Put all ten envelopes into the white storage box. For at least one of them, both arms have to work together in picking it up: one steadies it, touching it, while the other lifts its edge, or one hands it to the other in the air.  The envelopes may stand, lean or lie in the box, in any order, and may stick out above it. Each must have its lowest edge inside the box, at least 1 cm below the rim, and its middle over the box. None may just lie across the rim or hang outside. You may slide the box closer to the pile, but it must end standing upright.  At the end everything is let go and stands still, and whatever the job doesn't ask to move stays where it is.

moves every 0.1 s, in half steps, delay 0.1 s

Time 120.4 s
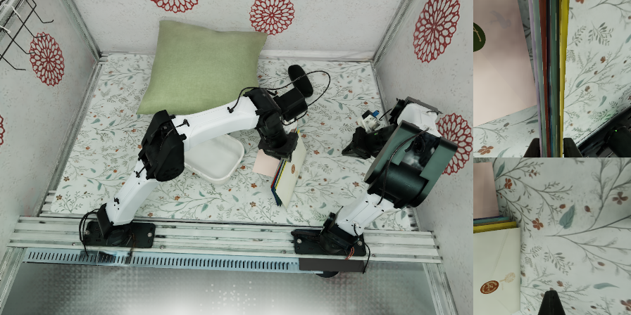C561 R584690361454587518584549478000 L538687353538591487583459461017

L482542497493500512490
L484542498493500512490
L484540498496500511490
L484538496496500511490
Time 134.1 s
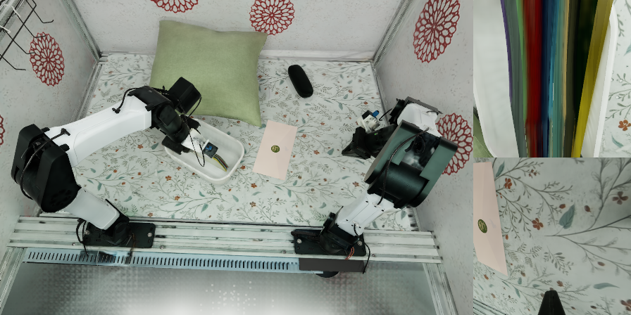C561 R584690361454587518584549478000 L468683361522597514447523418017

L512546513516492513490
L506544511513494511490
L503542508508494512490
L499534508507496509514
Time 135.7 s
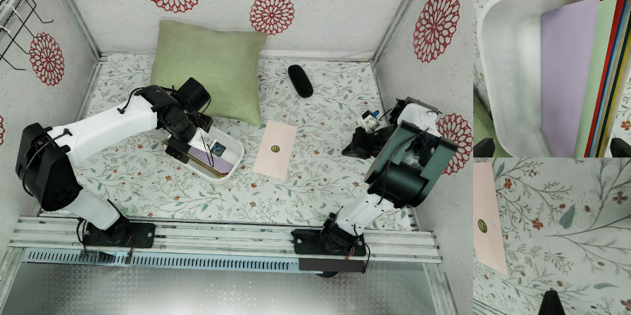C561 R584690361454587518584549478000 L473676362520596518451526417092

L558472506461430495492
R494502504 L574516510461418500490
R487504506501500503500 L586528517465410501494
R469510513 L592524524473406498491
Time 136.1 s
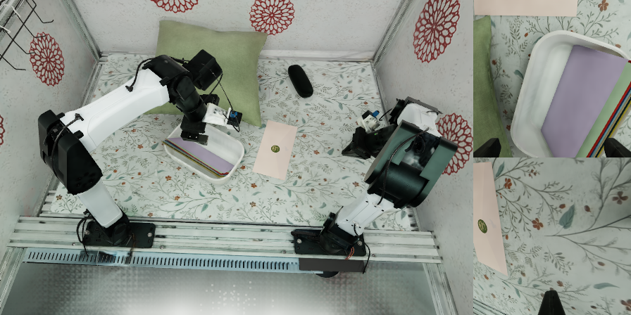C561 R583690361454587517584549477000 L483666366523597511481515403081

R451514521503502503500 L593522532475402497494
R435514532505504504500 L587532535478400496491
R431510539507508505500 L583544535479400498494
R432506546511510504500 L575562532478400500492
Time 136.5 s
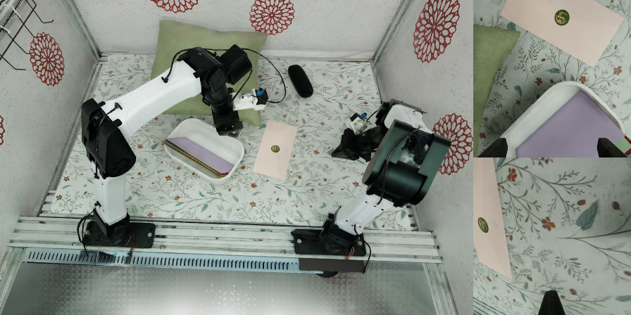C561 R575694362452587514583550477000 L500667372524597510525503403070

R431504550513512505500 L571572532480400501494
R430506552513512505500 L564586534482400502491
R429506554513514505500 L560596533482400502494
R436502554513512505500 L558602534485402500492
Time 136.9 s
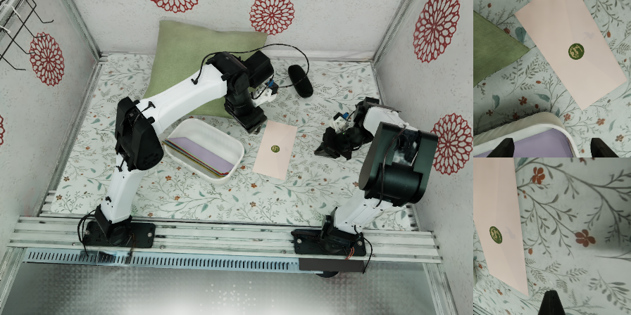C561 R563698366451586514582551475000 L512676375523597508565491425059

R441500552513512505500 L559604536488404497494
R456496547513512505500 L548586532494422500495
R467496539511510504500 L538566528498440499500
R482494529509508504500 L523542522504462501500
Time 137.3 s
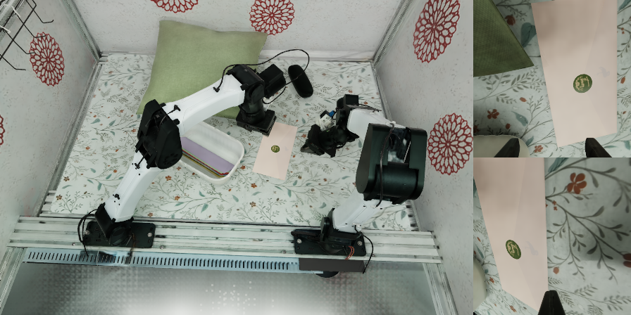C561 R554700370450585517581553473000 L519689378520598507590484459051

R491494522507506503500 L512528518506478502500
R495494517507502503500 L507524516507488505500
R497494514506500502500 L506526513509492506500
R496494511506500502500 L504526512509496506500
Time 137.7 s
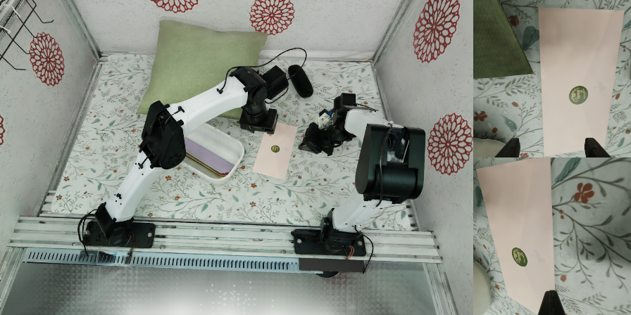C561 R553700372450584520579554471000 L521690379521597508594482470051

R496494511506500502500 L502528512508496507500
R496496509 L499530508505498509500
R497496507 L496528505502500507500
R499498504 L495518502
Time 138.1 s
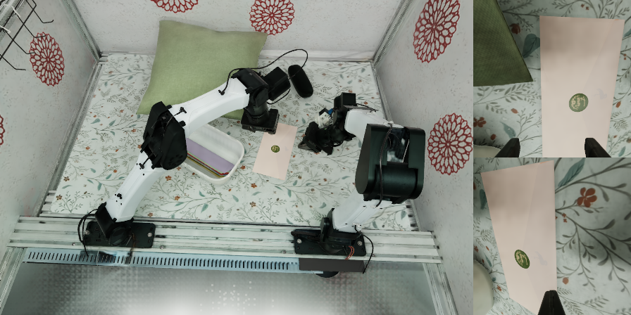C561 R553700373450584521579555472000 L522692381520597511594484471051

L497504501
hold
hold
hold
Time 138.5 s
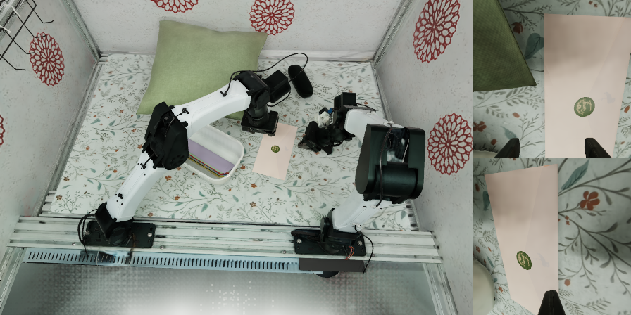C561 R552699373449583522579555473000 L521694381518598511595486471051

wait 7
R497518492493492502500 L505530493497502501500
R494534487488484504500 L509562488493502502500
R494548487488484504500 L511580487495502502500
R496546494495488502500 L517586490
R499532504502492501500 L521576491
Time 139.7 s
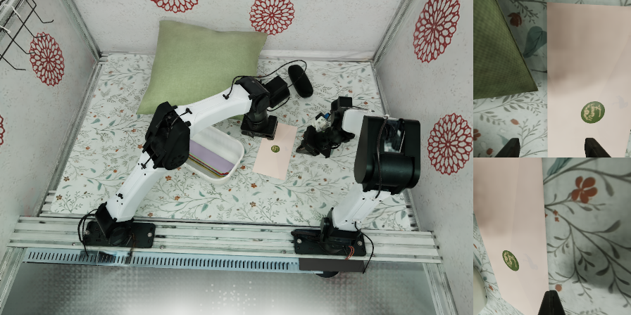C561 R552705371447584514579554472000 L521700380516598510595487471051

R498530506504494500500 L523564496
R495522507 L522542498
R491512505 L522526498
R492504503 L515518495
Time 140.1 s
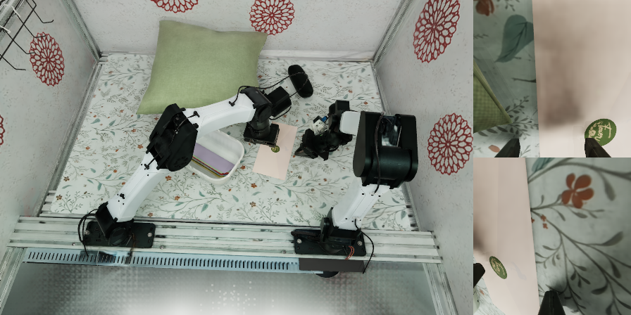C561 R551709371447584514579555474000 L523708379517598509594487469051

R496506500 L512512496
R498506499 L512510498
R500506500 L509510499
R501504498 L508508501
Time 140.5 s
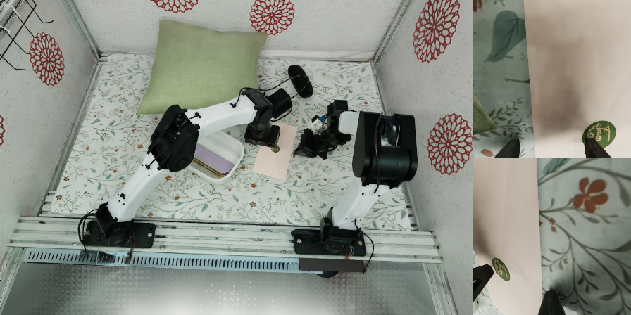C561 R550709372447583514580555476000 L524709379517598509594487468051

R501504498 L508510501
R501504498 L508508501
R501504498 L505508498
R501504498 L503508497
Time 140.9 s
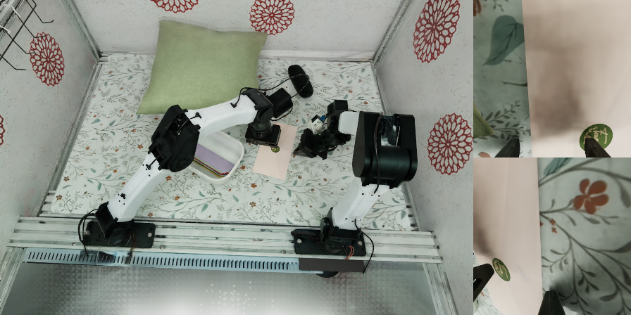C561 R550709372447583514580555476000 L525709379517598510594486470051

R501504498 L501508496
R501504498 L501508498
R501504498 L501508498
R503504499 L501508498
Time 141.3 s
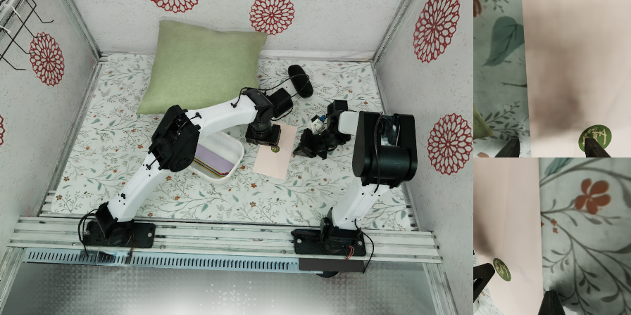C561 R550709372446583514579556476000 L525709379518598510594486470051

R503504499 L499508497
R503504499 L499508497
R503504499 L499508497
R503504499 L499508497
R500508500 L505510493497500501500
R498510499 L513512488497498503500
R498510499 L523514485
R501510498 L529514481
R501510498 L528512479
R501510496 L526510478493500502500
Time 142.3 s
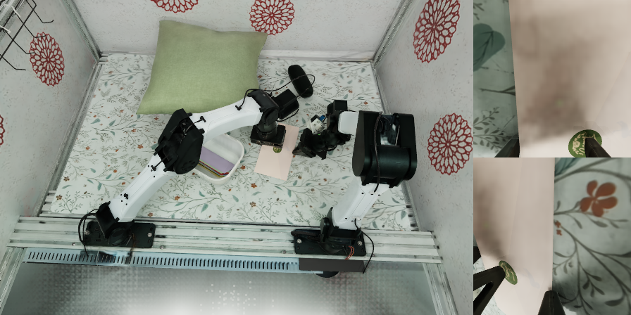C561 R550709372445582514579557476000 L529709379517598512595487471051

R501510496 L532496478492502493500
R501510496 L539482477491504484500
R501510496 L541464478490506472500
R501510496 L546446477488506465500
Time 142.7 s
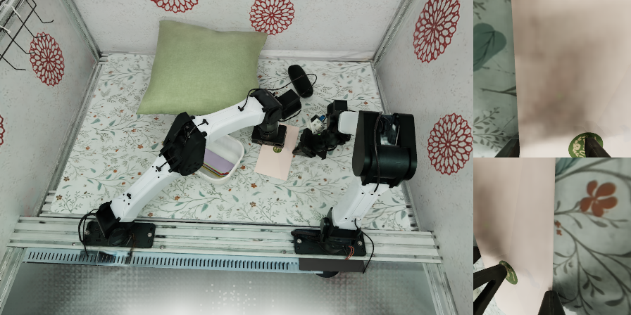C561 R550709372445582514579557476000 L529709379514598511595490472051

R501508496498502499500 L548426476484506453500
R503506497499502502500 L551408475481506445500
R503504497500502504500 L553390474481508439500
R504500495501502509500 L558372473483508435500
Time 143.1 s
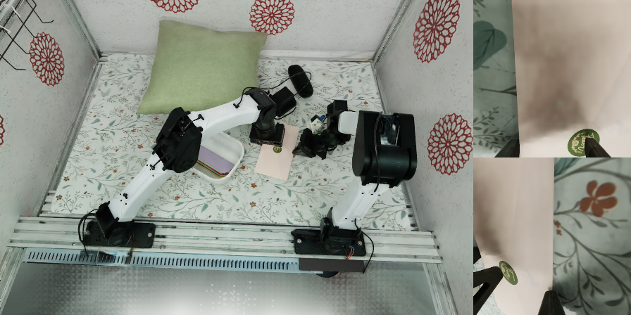C561 R550709372445582514578557476000 L529708379523597507594480474051

R504498495502500512500 L564358474483508433500
R501498496503500508500 L564362480491508442500
R499496497504498510500 L567354483494506439500
R495496496503498508500 L562368486497506447500
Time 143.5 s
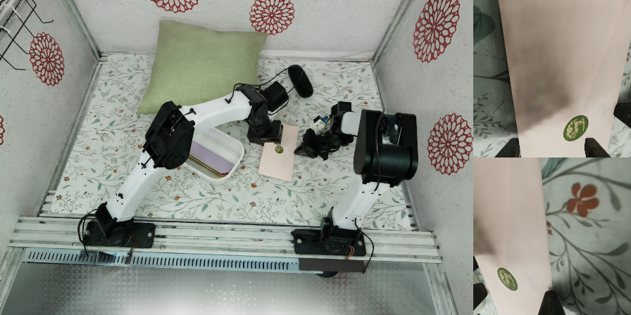C561 R551709372442580515576560475000 L530704377535594498591465478051

R495494496504496510500 L565372483499508448500
R493494497504496510500 L568372482499508448500
R493494497506496513500 L573384478501508453493
R491492494506496513500 L579392475504508458493
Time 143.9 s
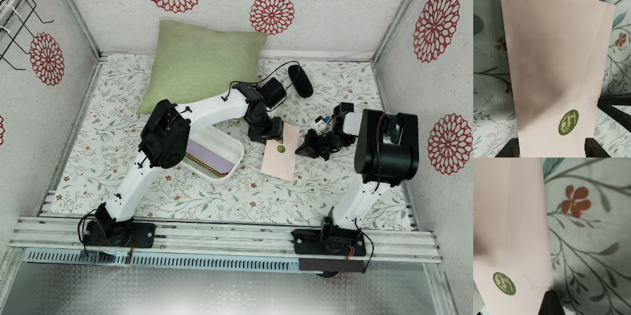C561 R552709372441579516575561475000 L531701377542591497589458481050

R490494494504496512500 L583408475507510466488
R490496494503496510500 L588422475510512474491
R490496494502496507500 L581430474510512474495
R488498491500496506500 L572456470507512481485
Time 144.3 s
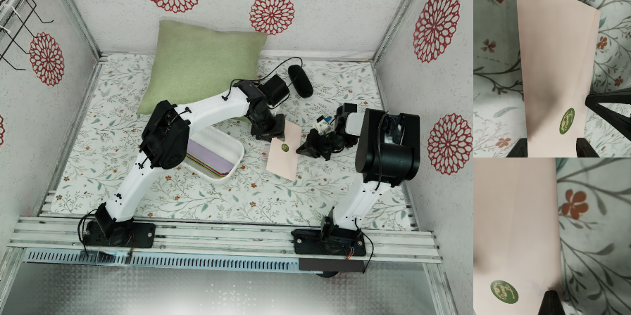C561 R553708373438576518573564476000 L535697377544590499588456481037

R488500491 L557476471505512487485
R490502492 L553480474506512490492
R494504493 L536470484506508491500
R498500495 L513462505507504492485
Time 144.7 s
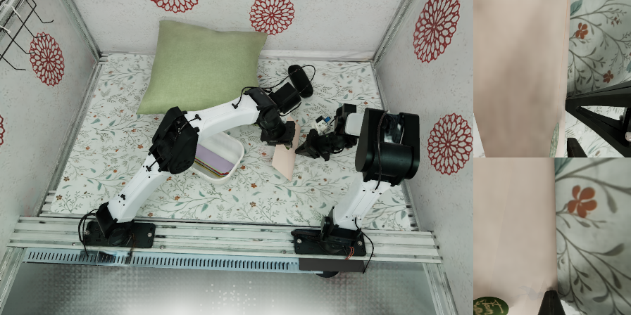C561 R551709372436575517571566477000 L542700372545589497586456476023

R501494498 L500462511507502494485
R504494501 L490474513505500498493
R503492503 L489474511
R506492502 L487474512504502501495
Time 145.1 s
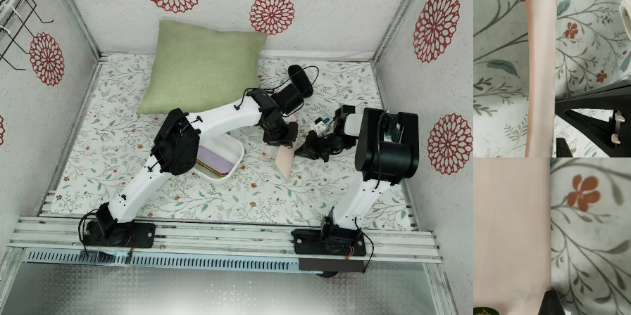C561 R551709371436575516572566477000 L544700372546589498586455475005

R506494502 L486472509506502502495
R506494502 L486470509
R504494501 L486468509
R504494501 L486468509
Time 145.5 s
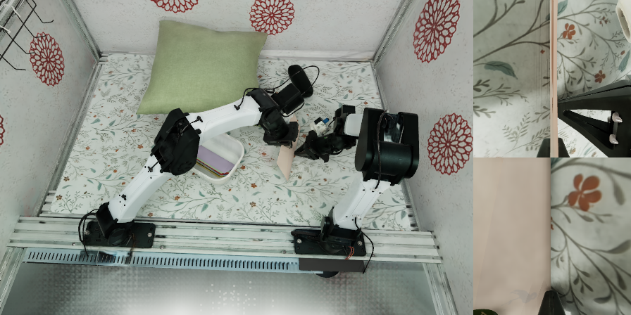C561 R551709371436575516572566478000 L544699372546589498585455474001

R504494501 L486468509
R504494501 L486468509
R504494501 L486468509
R503494503 L486468509
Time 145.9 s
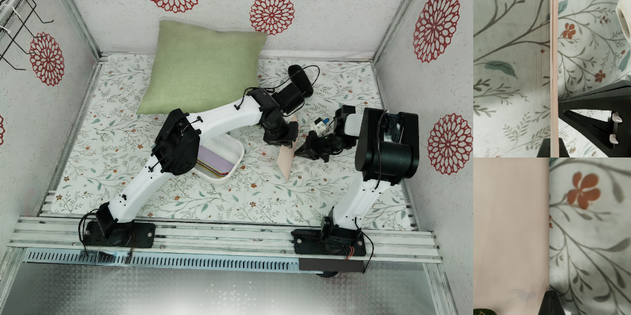C561 R551709371436575516572566478000 L544699372546589498586455474001

R502494505 L486470509
R502494505 L489470506
R502494505 L493472508
R502494505 L494472509
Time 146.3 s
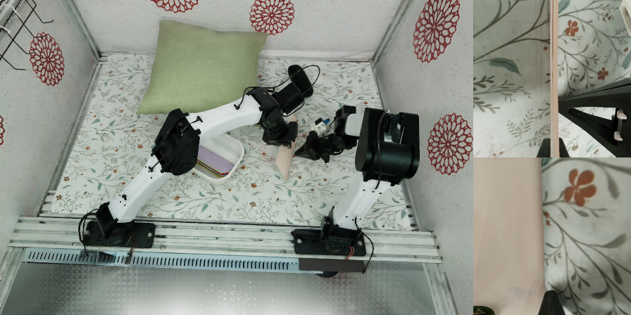C561 R551709371436575516571566477000 L543699371544590498586457473001

R500496504 L497472507
R500498504 L499474508502498494500
R500498504 L502474507502498494500
R500498504 L504478506502498494500
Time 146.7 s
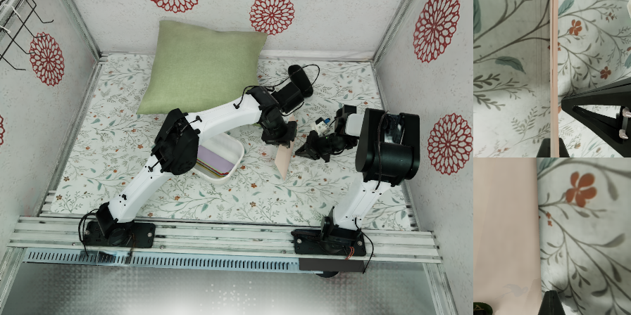C561 R552709371436575516572566477000 L542698372543590498587458473001

L504484501
L504494500
L504500500
L504504500
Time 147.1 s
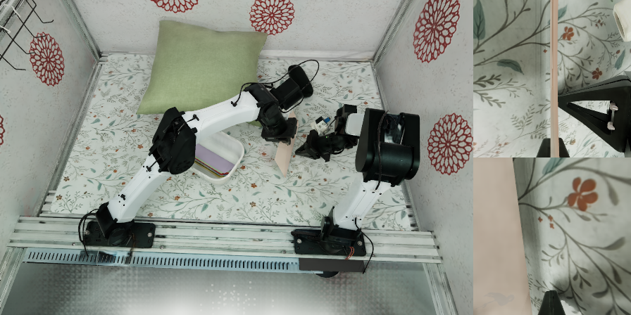C561 R552708371436575516572566478000 L542695373545589499586457473001

L504504500
L504504500
L503504499
L503504499
L503504499
L501504498
L501504498
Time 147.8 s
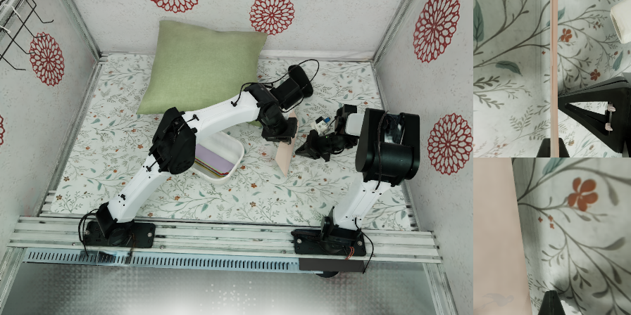C561 R552708372436575516572566478000 L543695373545589500586456473001

L499506497
R508496497 L499504497
R517490496 L499504497
R534466490499504491514 L494492498505506504500
R548444482496506483506 L489478496510512506500
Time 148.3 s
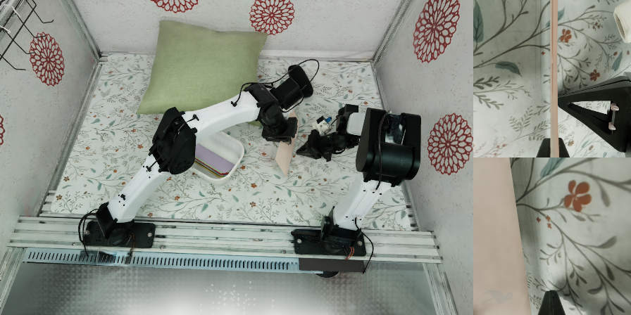C561 R553707372436575517572566478002 L543695373546589500586456473001

R562430473494508476515 L472444493523524511500
R574430465490508470509 L455410493535536516500
R571454457485508473526 L435372489548550519500
R560472451481506477519 L422350486556562522500
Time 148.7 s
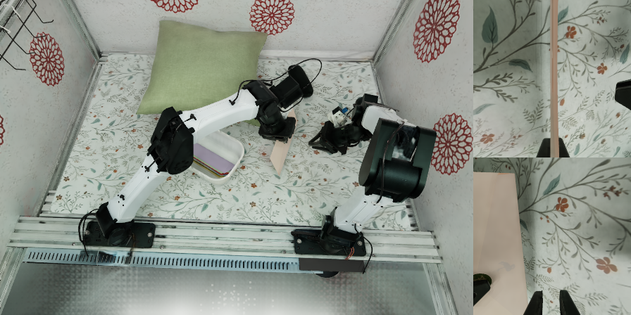C561 R563695372446581523577559476022 L538691373540591504585464462001

R552484450480504479528 L402372487550574520500
R551484453484504481519 L388412490542582523500
R550480460488504480527 L380466493527590524500
R552476462490504481518 L380498504519594523500
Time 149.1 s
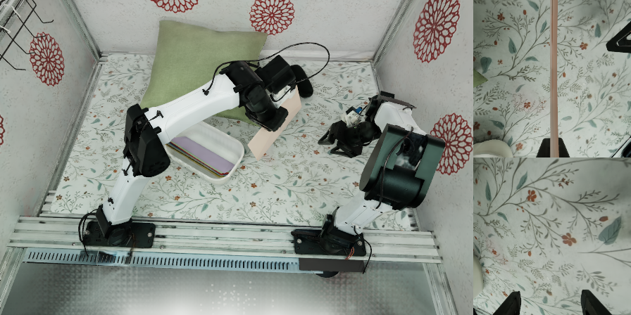C561 R572691367455587520581549469058 L527668370539591513567481429001

R550478466490504481526 L385514508510598519500
R547478467490502483517 L390516500503602514500
R537484472491502486515 L399508488499606508500
R527488474491500490507 L398506481495608507500
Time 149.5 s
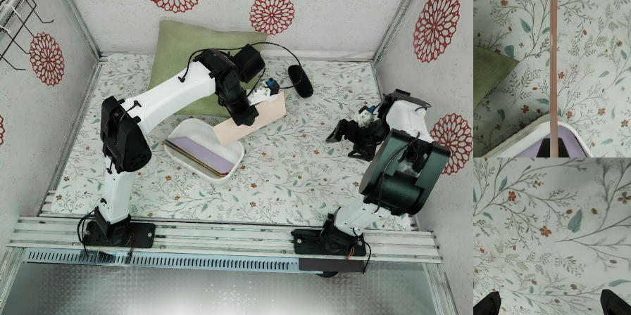C561 R580687363463591519584542466089 L508670374534594504534492406001

R514496480492500493500 L397504477493608506500
R508498484493500495500 L394504475491608505500
R504500489495500496500 L395502471497606503500
R504500491 L398502470503602499500
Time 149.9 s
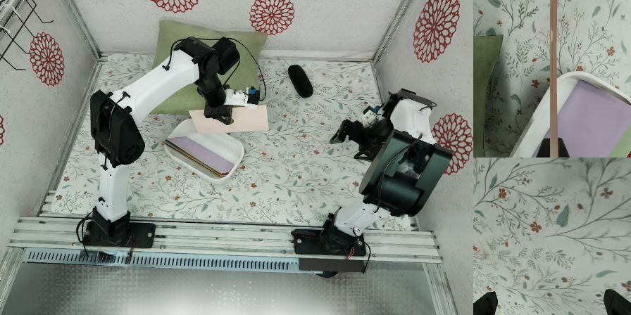C561 R582686361465592517585539465093 L492671375528596490489493401001

R503498493 L420500468503584497500
R502498494 L438496467501566496500
R502498494 L467492474499544497500
L481498477496528499500
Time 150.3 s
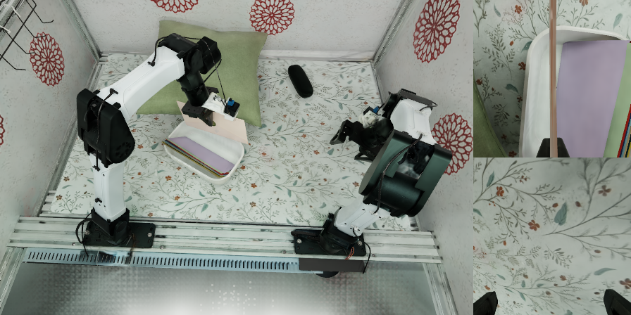C561 R583686361466593516586537465093 L481671374524596486454499411001

L487500480493516502500
L487502480490510503500
L488500482490506503500
L488500482490504503500
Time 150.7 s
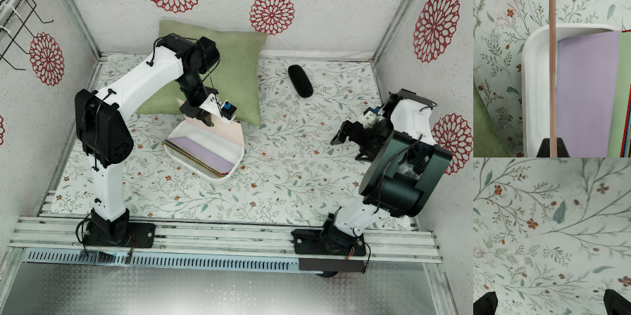C561 R583686360467593515586537465093 L481671374523596485447500416001

L489500485491502501500
L494500489493500502500
L497500492
L500500494
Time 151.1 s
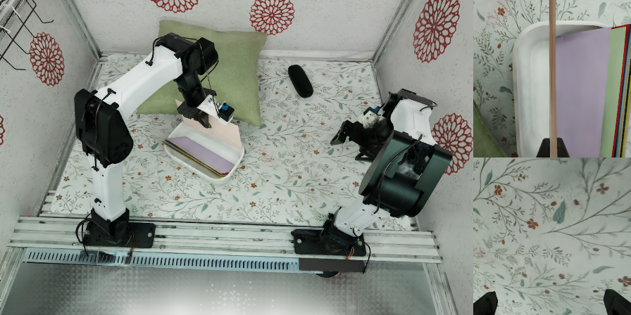C561 R583686360467593515586537465093 L479671372521596483445497416001

L503500497
L504500500
hold
hold
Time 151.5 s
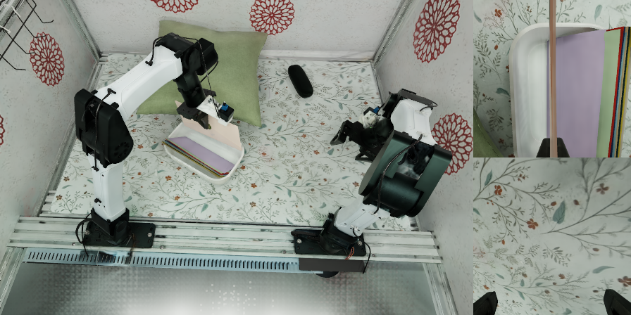C561 R583686360467593515586537465093 L479671372522596481445496416001

hold
L496516500495500502500
L490532498491500505500
L494550510490500509500
L499568523489500513500
L503576531490502515500
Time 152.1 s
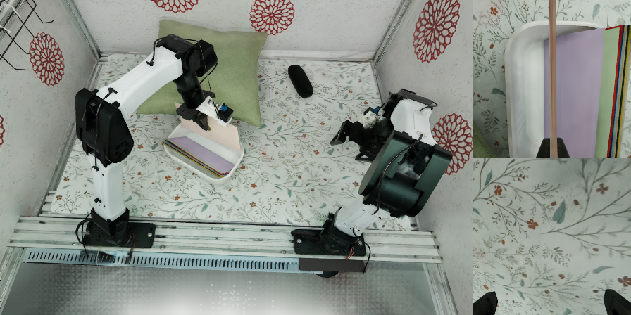C561 R583686360467593515586537465093 L478674371520596478446493416001

L501576535493502517500
L500564532499502519500
L500558532503502519500
L504556527505504521500
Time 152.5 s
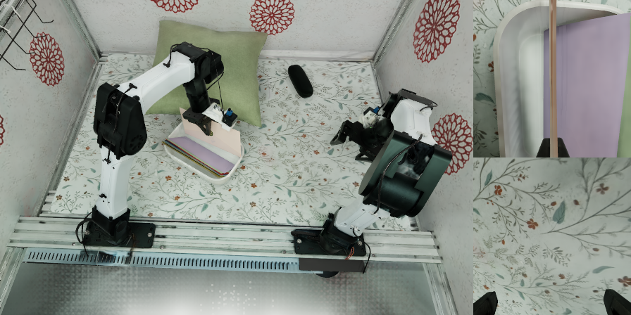C561 R583686360467593515586537465093 L479684374514595472447483417001

L505560519504504523500
L506556513504504523500
L506550502502504522500
L504538501503502519500
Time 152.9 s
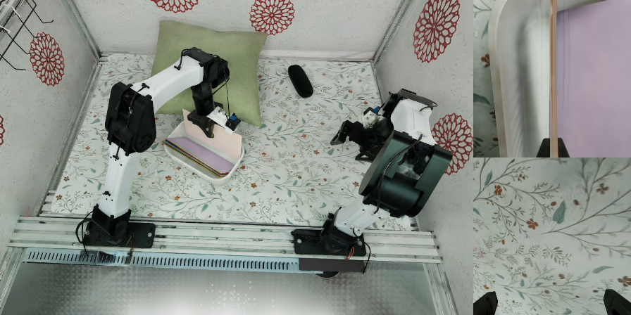C561 R583686360467593515586537465093 L479691376505596471447478418001

L501532503502502516500
L501526503502500512514
L499522502501500509512
L499518502502500507522
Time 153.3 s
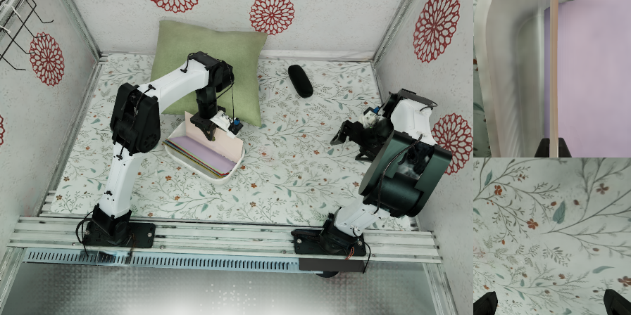C561 R583686360467593515586537465093 L480694376501596471447476419008

L500514504503502508513
L503496508507502503508
L506476513513502499500
L511442522524500493500
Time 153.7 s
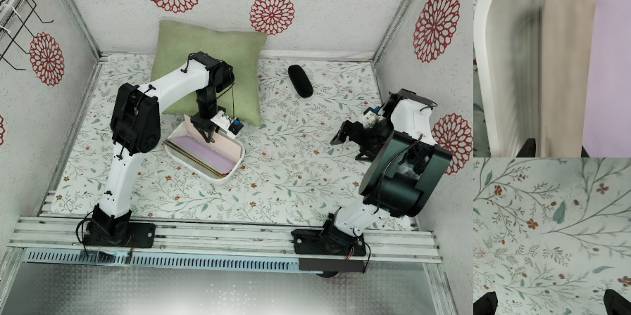C561 R583686360467593515586537465093 L480694376501596471447476419026

L516410530534500485500
L513382527540500481517
L506372522542500482517
L494390509536500486525
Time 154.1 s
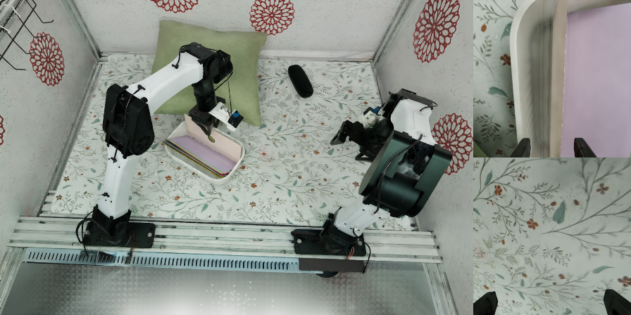C561 R583686360467593515586537465093 L481682378509598482446489417038

L487412499529500492516
L481428493523498496525
L477438489522498498517
L475444486520498499523
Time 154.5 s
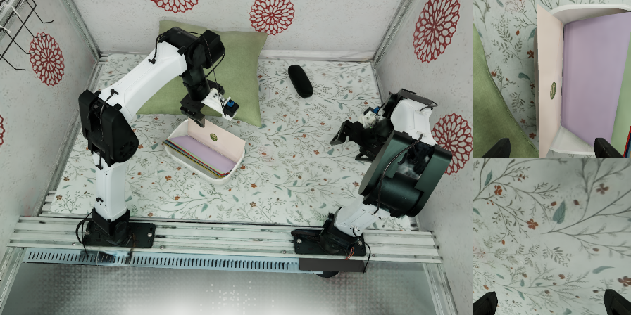C561 R583686360467593515586537465093 L480667378517599496446506416070

L475446486520498499514
L481456493517498500512
L484472496513498501505
L491488501509498504500
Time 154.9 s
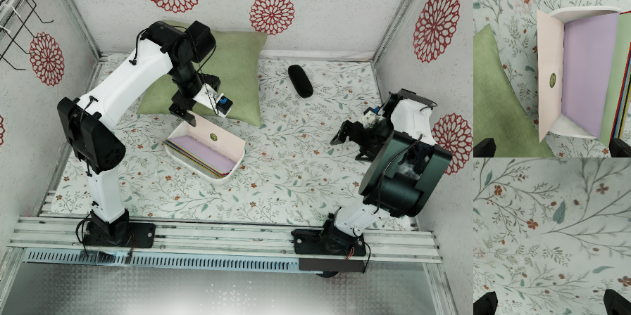C561 R583686360467593515586537465093 L477658375520598504446514417092

L493498502507498505500
L494500504507498505500
L494500504507498505500
L496498505507498505500
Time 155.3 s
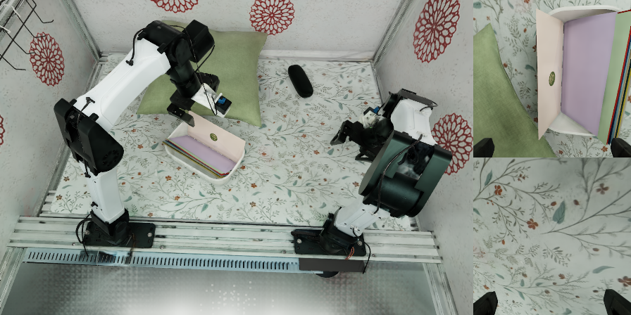C561 R583686360467593515586537465093 L477658375520598504446514417093

L496496505507498503500
L499496504506498502500
hold
hold
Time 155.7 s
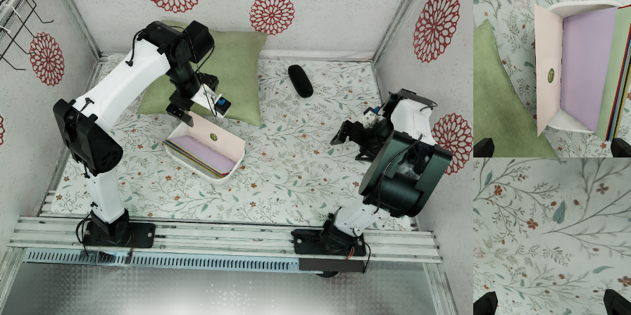C561 R583686360467593515586537465093 L476658375518598506446515417093

hold
hold
hold
hold
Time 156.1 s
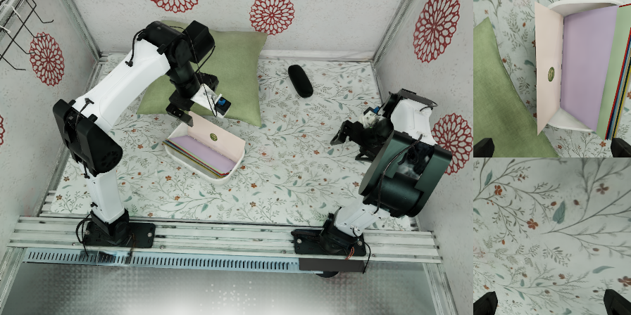C561 R583686360467593515586537465093 L476657375517598506447515417093

hold
hold
hold
hold
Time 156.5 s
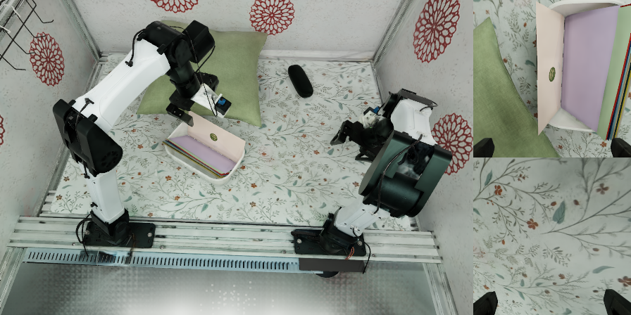C561 R583686360467593515586537465093 L476657375518598507447515417093

hold
hold
hold
hold
